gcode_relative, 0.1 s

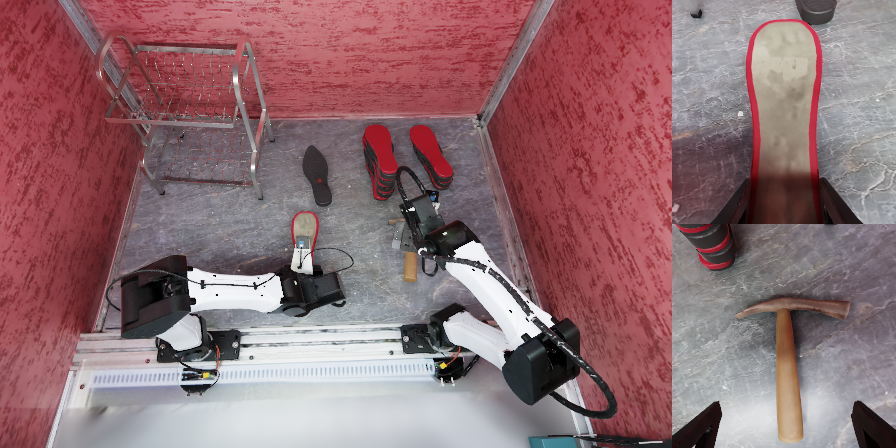R 229 -258 132, 47 -11 -87, -22 -98 1, 95. L 181 42 66, 70 0 -71, -4 -100 -4, 47. Camera -148 -24 955, 46 -2 -89, -4 -100 1

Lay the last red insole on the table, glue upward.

T1 G91 G1 X0.0 Y0.0 Z0.0 A0.0 B0.0 C0.0 S95.0
T2 G91 G1 X-0.3 Y0.9 Z-9.5 A0.2 B-0.1 C0.0 S30.4
